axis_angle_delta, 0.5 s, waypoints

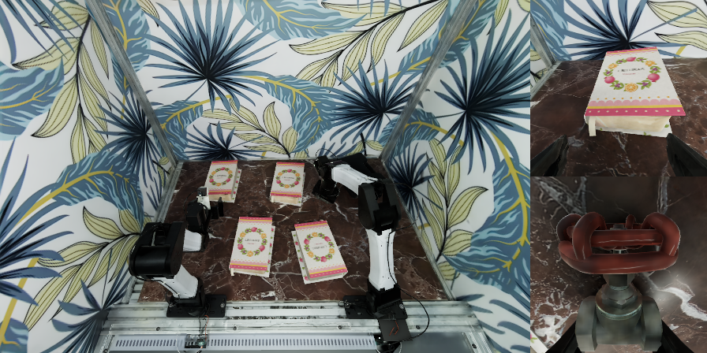R 438 -204 25, 12 -8 -99, -56 -83 -1, 58. L 389 313 92, 95 3 -32, 2 -100 -3, 93. Camera -140 45 879, 64 3 -77, 1 -100 -3

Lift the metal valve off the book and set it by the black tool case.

right position: 0.2 -0.3 -0.2; rotation: -0.73 -0.55 -0.40 1.2; gripper: 1.7
left rotation: 0.34 -0.93 -0.13 0.1
